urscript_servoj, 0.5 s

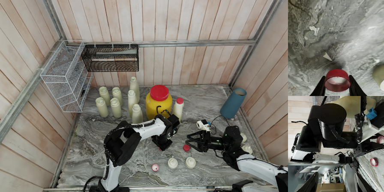R joints 18 69 17 44 -64 80, 210 -81 193, 14 99 -5, 3 -6 -100, 62. L joints -46 113 78 -56 2 0, 243 41 33, -2 -2 -100, -73 -68 3, 38. Camera -139 101 911, 66 4 -75, 3 -100 -3
servoj([0.3082, 1.2007, 0.2948, 0.7749, -1.1196, 1.4029]) # right
rq_move(87) # right
servoj([-0.8091, 1.9701, 1.3697, -0.9729, 0.0274, 0.0027]) # left
rq_move(152) # left

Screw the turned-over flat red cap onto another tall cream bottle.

servoj([0.3588, 1.2193, 0.2958, 0.7951, -1.1155, 1.4041]) # right
rq_move(88) # right
servoj([-0.6833, 1.3994, 0.8937, -0.3329, 0.4742, -0.0146]) # left
rq_move(255) # left
